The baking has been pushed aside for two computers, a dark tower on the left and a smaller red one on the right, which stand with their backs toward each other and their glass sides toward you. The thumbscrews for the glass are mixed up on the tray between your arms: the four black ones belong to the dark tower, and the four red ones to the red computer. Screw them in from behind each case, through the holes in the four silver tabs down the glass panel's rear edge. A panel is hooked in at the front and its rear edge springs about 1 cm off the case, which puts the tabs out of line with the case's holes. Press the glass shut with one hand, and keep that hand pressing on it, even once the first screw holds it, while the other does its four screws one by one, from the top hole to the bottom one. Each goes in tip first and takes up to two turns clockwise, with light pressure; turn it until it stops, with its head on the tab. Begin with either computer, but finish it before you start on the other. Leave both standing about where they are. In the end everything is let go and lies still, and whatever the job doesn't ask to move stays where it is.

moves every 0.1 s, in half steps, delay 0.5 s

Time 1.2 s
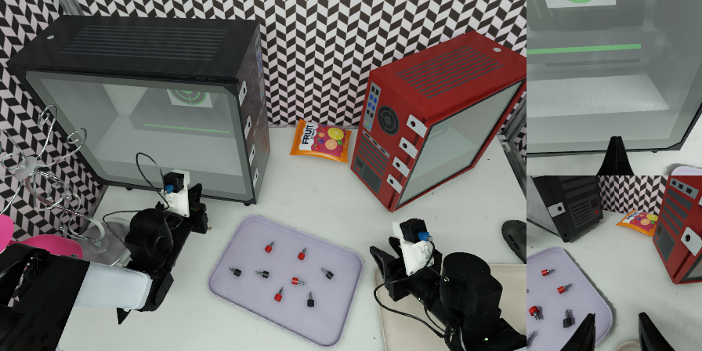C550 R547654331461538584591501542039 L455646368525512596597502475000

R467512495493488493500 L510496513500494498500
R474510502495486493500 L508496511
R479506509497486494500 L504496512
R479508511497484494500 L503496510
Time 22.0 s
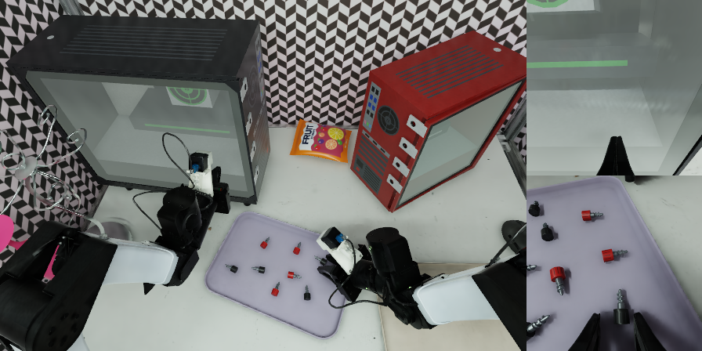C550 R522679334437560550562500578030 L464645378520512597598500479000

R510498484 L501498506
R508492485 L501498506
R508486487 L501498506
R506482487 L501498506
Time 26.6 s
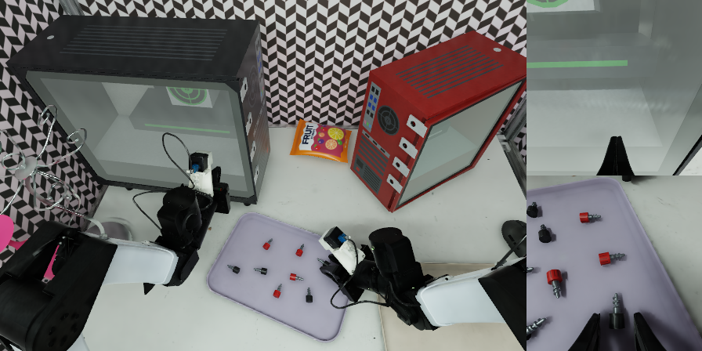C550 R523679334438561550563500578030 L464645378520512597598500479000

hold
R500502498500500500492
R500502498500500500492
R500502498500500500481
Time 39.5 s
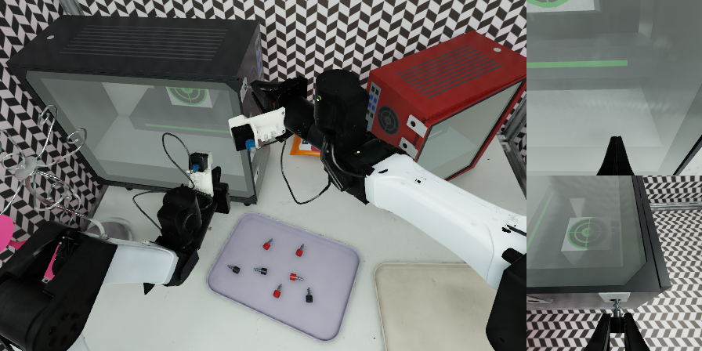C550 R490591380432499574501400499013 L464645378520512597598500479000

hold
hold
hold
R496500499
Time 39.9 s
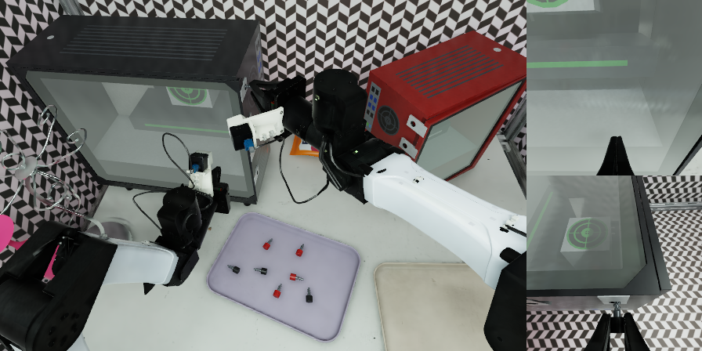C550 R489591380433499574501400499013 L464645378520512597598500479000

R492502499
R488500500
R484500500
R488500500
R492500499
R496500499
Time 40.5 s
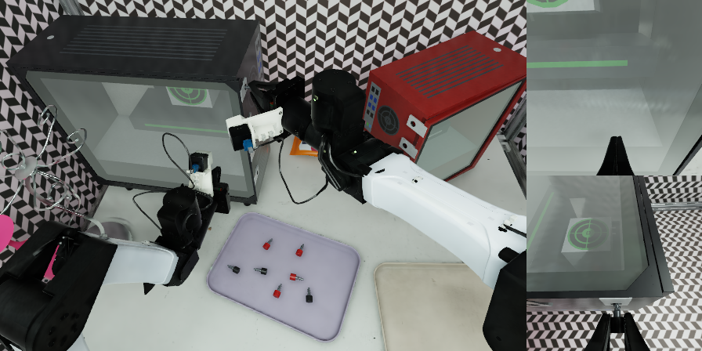C550 R489591380433500574500400500013 L464645378520512597598500479000

R496500499
R496500499
R496500499
R496500499
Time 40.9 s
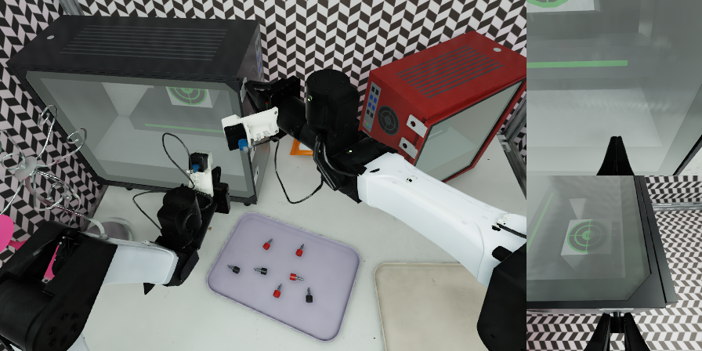C550 R487591380433500574500400500013 L464645378520512597598500479000

R496500499
R496500499
R496500499
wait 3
R498500498 L501500504
R500500500 L501498506
R502500500502500498516 L501500506
R500500500502500498516 L501498506
R502498500502500500511 L501498506
R502494498 L501500506
R502496498 L501500506
R502494498 L501498506
R512494496502500500528 L501498506
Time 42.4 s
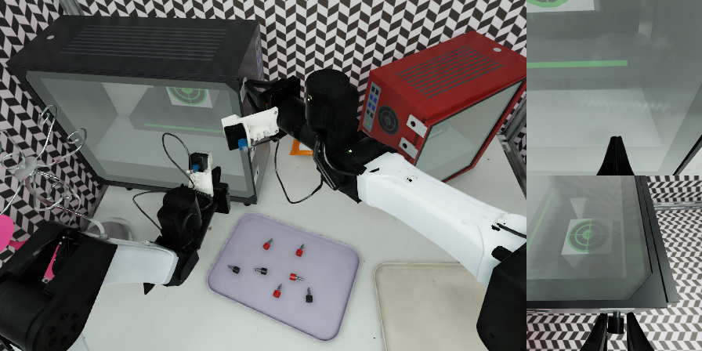C550 R488592381433500575500400500023 L464645378520512597598500479000

R518494496502500500528 L501498506
R517486494504498501515 L501500506
R522490495512486496500 L501500506
R528494496517472492500 L501498506
R526494496525460488500 L501498506
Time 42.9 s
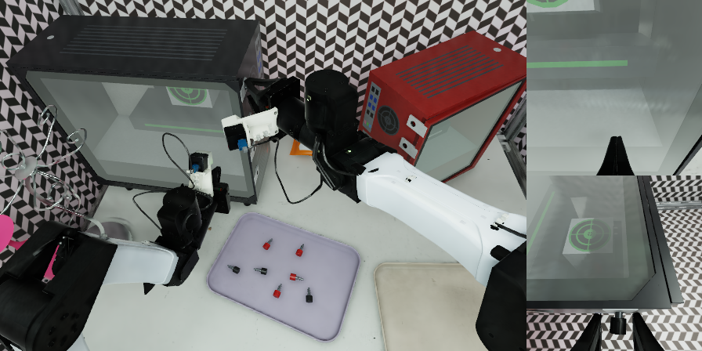C550 R488593381434501575499400501035 L464645378520512597598500479000

R526500500526456486500 L501498506
R514506500528452484500 L501498506
R503502494528448484500 L501500506
R503496490530448484500 L501498506
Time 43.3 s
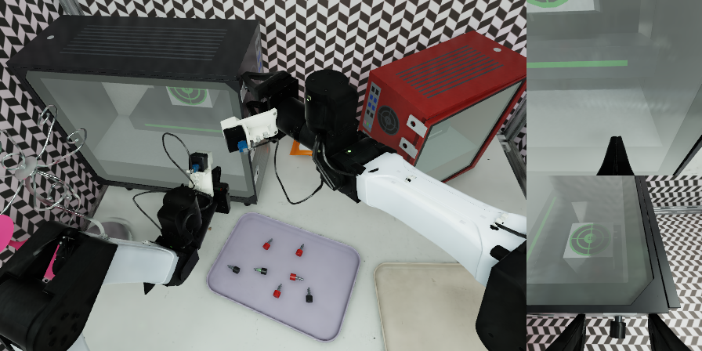C550 R487592380430500571499400499056 L464645378520512597598500479000

R506494487530448484500 L501500506
R510498488528448482500 L501500506
R513508490524448481500 L501500506
R513518490527464480482 L500500502
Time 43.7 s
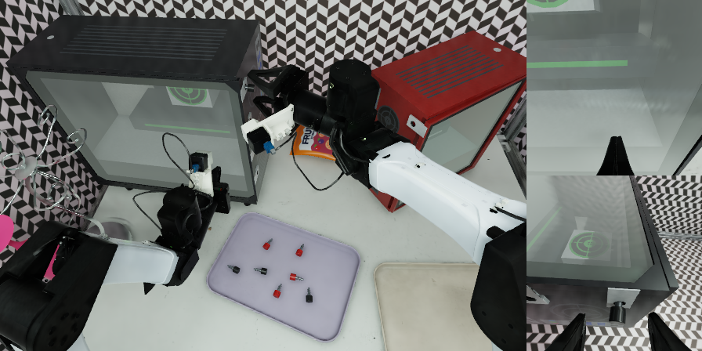C550 R489592382417496556496401487056 L464645378520512597598500479000

R515526490533480479482 L500498500
R515526492524492484491
R516516498515496490500
R516514502505500493500
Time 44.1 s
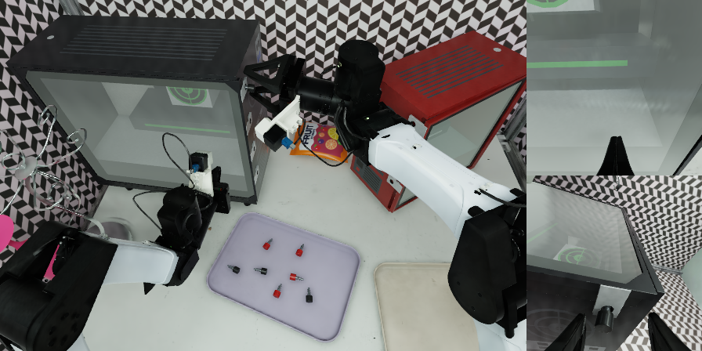C550 R487588382405493531496405468056 L464645378520512597598500479000

R517512506
R517512508
R517512508495502497500
R513510504495502497500
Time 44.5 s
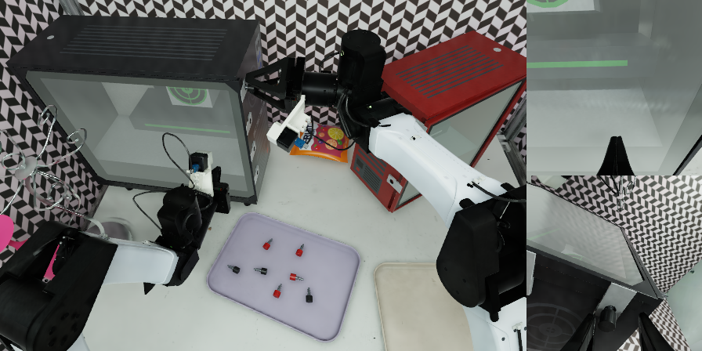C550 R488590380402496519494412453039 L464645378520512597598500479000

R513508504
R511506505
R506502501
hold
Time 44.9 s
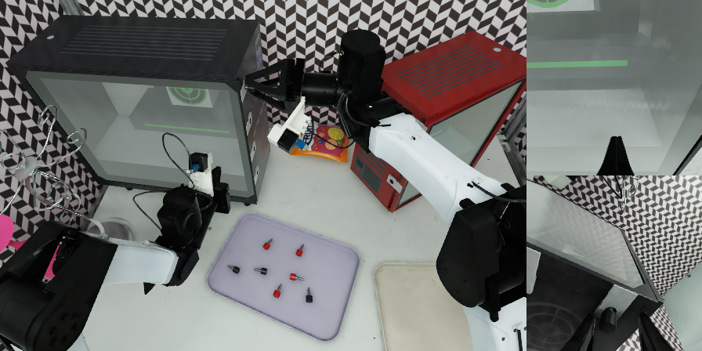C550 R488590380402497518493414450039 L464645378520512597598500479000

hold
R499498496
R499496496
R499494496
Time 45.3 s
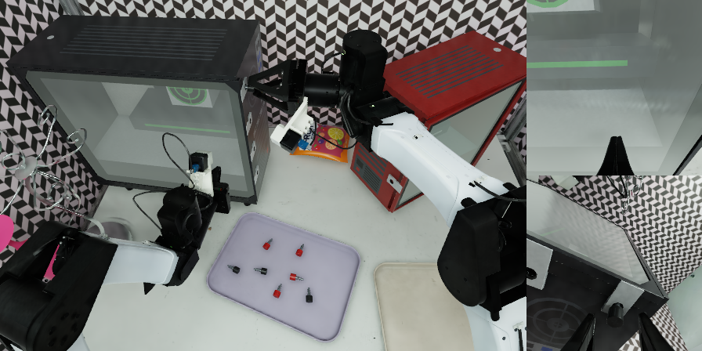C550 R489591381402498519492413451039 L464645378520512597598500479000

R499492496
R501492496
R502492498
R502492498
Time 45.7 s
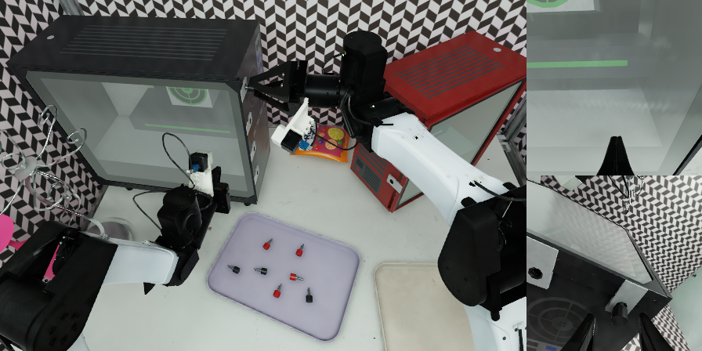C550 R489592381402499519492413452039 L464645378520512597598500479000

R499490496
R499490496
R499490496 L500500502
R497488496 L501500506
R495488497500500502494 L501500506
R495488497500500502493 L501498506
R496488499500500502490 L501500506
R495488497502500502494 L501500504
R495488497502500502491 L501500504
R494488497500500502493 L501500506
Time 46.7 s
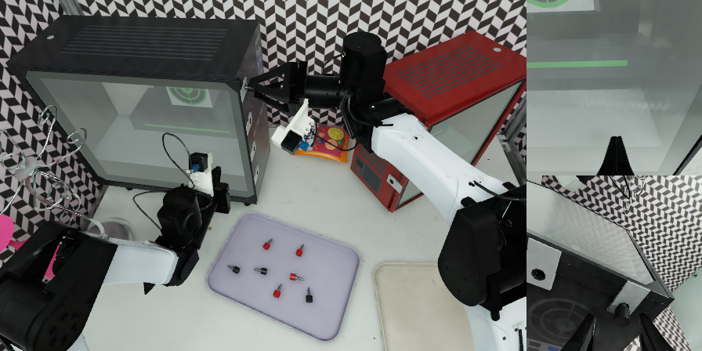C550 R489593381402499519491412453038 L464645378520512597598500479000

R494488497500500502485 L501498504
R494488497500500502488 L501500504
R492494499500500500494 L501498506
R492494499 L501500504
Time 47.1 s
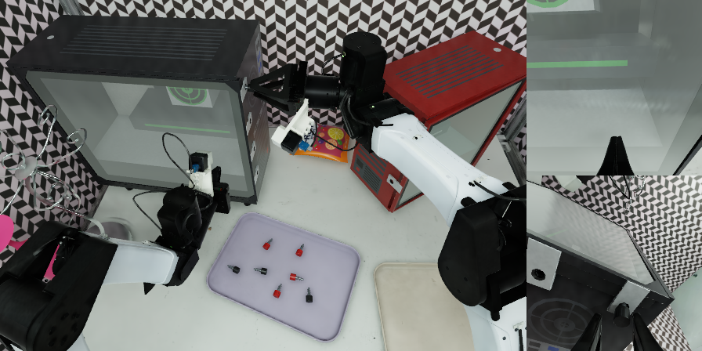C550 R489593381402499519491412453026 L464645378520512597598500479000

R490494499 L501500506
R490494501 L501500504
R490494501459500510504 L501500504
R490494501416498520500 L501500504
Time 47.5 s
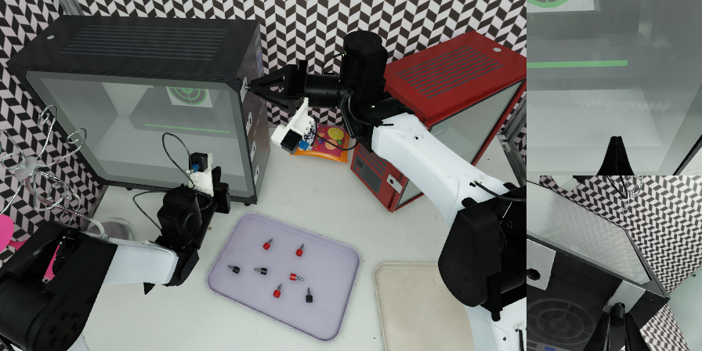C550 R489592381402499519492412452014 L464645378520512597598500479000

R492494501379498527500 L501498506
R492494501361498532500 L501500504
R492494501351498533500 L501500504
R492492503347498536500 L501500504
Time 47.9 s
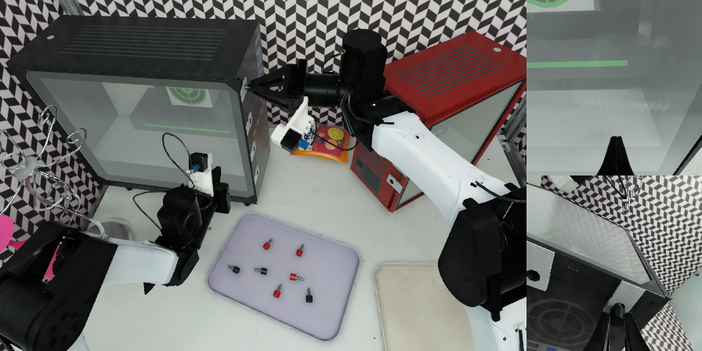C550 R489592381402500519491411456014 L464645378520512597598500479000

R492492503345498536500 L501500506
R492492503345498536500 L501498504
R495490505345500536500 L501498506
R495490505345500536500 L501500504
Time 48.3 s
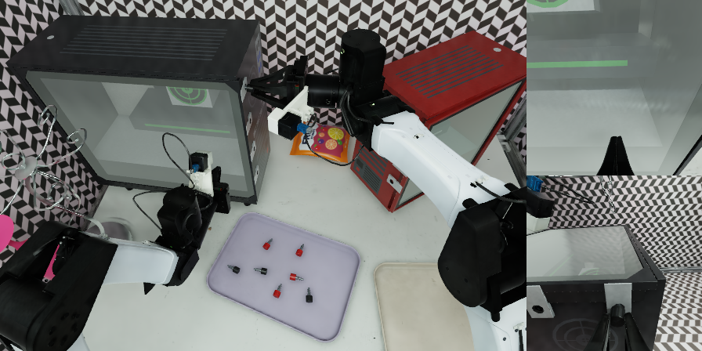C550 R489592381402500519502401511014 L464645378520512597598500479000

R495490507344500536500 L501500504
R495492507344502536500 L501500504
R495492507345502534500 L501500504
R495492509345502534500 L501500504
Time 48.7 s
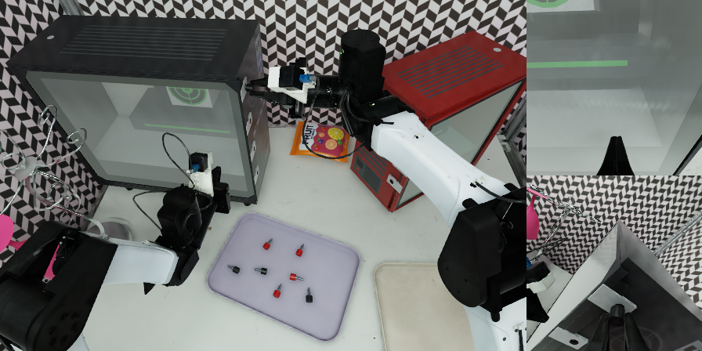C550 R489592380402501519515439577014 L464645378520512597598500479000

R495494509345502534500 L501500504
R495494509343502534500 L501500506
R495496511343502534500 L501500504
R495496511343502534500 L501500504
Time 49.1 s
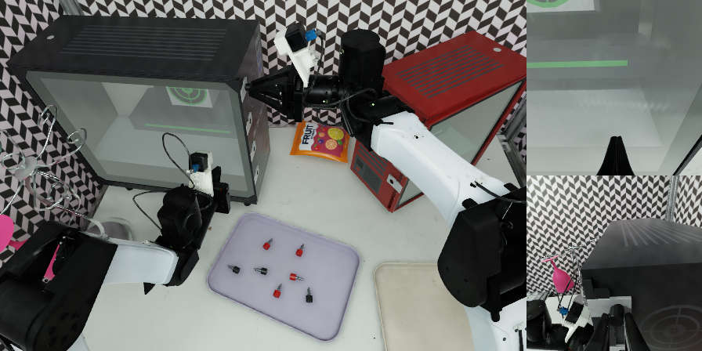C550 R489592380402501519519514597014 L464645378520512597598500479000

R495498511343502532500 L501500504
R495498511343502532500 L501500504
R495500511378502525500 L501500504
R495500509412502520500 L501500506
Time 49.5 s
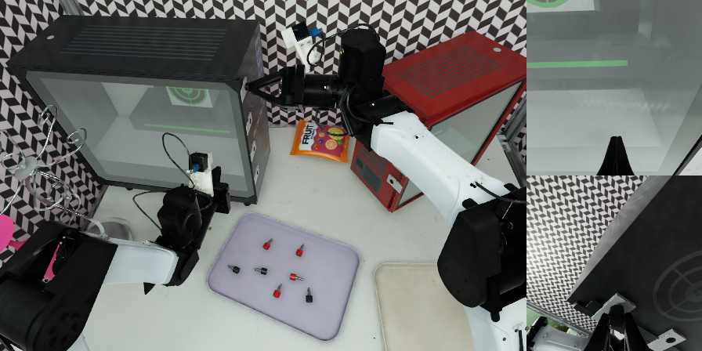C550 R488591380402501518512581557014 L464645378520512597598500479000

R497500508449502513523 L501500506
R497502508475502508523 L501500504
R497502508538504495527 L501498504
R501504510591504485513 L501500506
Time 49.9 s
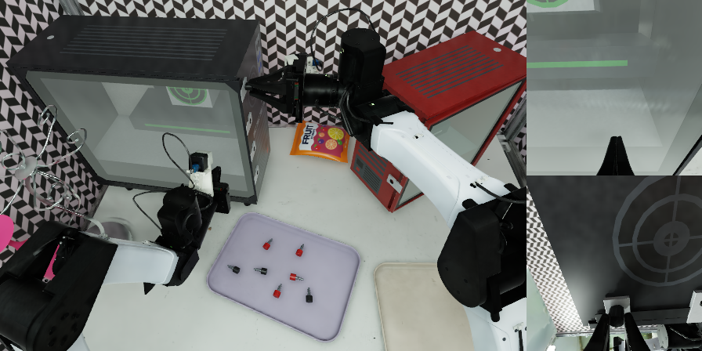C550 R488591380402501518498599484014 L464645378520512597598500479000

R504504512634506475507 L501498506
R504504512656506472500 L501500504
R504504512667506468500 L501498504
R504504512673506468500 L501500504
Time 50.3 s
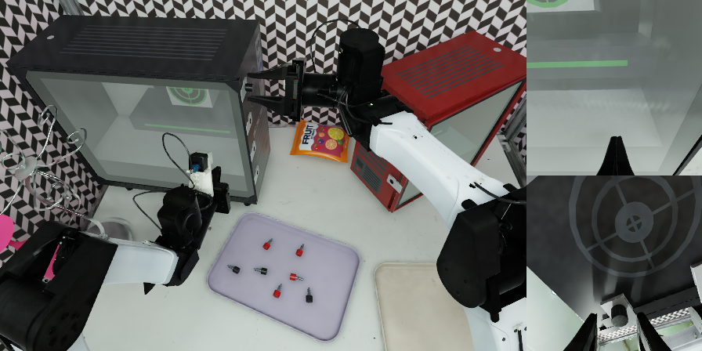C550 R488591380402501518493590456038 L464645378520512597598500479000

R504504512677506467500 L501500504
R504508512677506467500 L501500504
R504508512677506467500 L501498506
R504508512677506467500 L501500504
